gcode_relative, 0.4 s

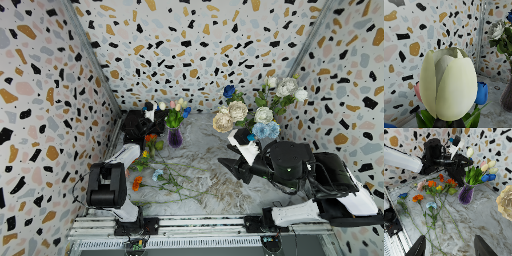R 117 -54 463, 59 69 -42, 78 -62 7, 51. L 448 175 322, 68 -72 11, -73 -69 1, 3. Camera -130 61 881, 64 -2 -76, -2 -100 1

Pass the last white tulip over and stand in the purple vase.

T1 G91 G1 X0.0 Y0.0 Z0.0 A-0.1 B0.1 C0.1 S51.1
T2 G91 G1 X-1.7 Y-0.1 Z0.1 A0.0 B-1.1 C-0.3 S0.0
